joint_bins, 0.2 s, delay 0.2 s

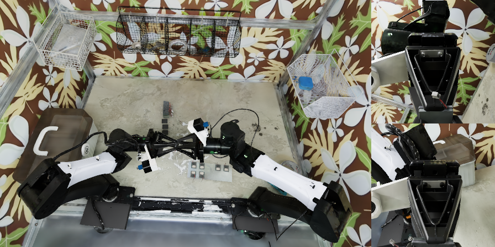R joints 49 60 37 13 -38 9, 137 24 278, 1 99 -15, 96 -5 -27, 28. L joints -35 59 13 63 53 62, 139 43 274, 0 -99 16, -26 -16 -95, 22. Camera -169 -16 926, 52 3 -85, 9 -100 2

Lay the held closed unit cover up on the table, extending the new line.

128 128 128 129 128 128 42 128 128 128 129 128 128 122
